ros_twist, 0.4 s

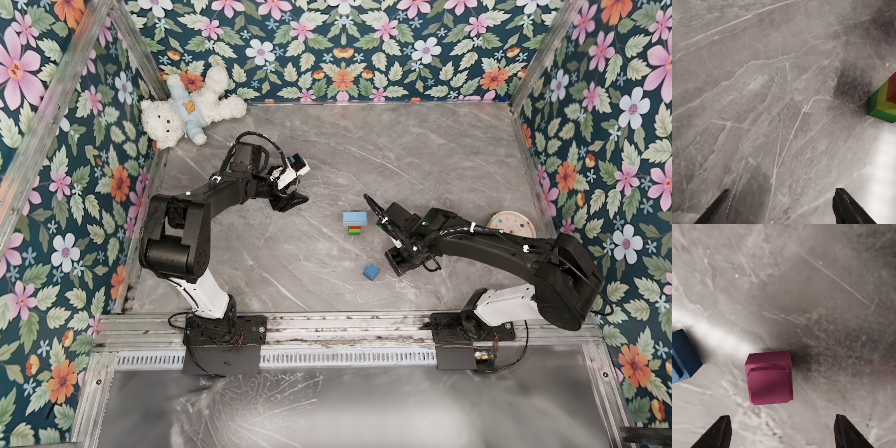R 158 -147 56, 15 2 -99, 48 -88 5, 61. L 352 125 87, 29 -72 -64, -92 -38 2, 60. Camera -197 32 959, 46 0 -89, -2 -100 0

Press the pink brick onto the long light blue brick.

right_twist: {linear: {x: 0.002, y: 0.001, z: -0.007}, angular: {x: 0.01, y: 0.00, z: -0.01}}
right_gripper: {position: 0.061}
left_twist: {linear: {x: 0.000, y: 0.000, z: 0.000}, angular: {x: 0.00, y: 0.00, z: 0.00}}
left_gripper: {position: 0.061}
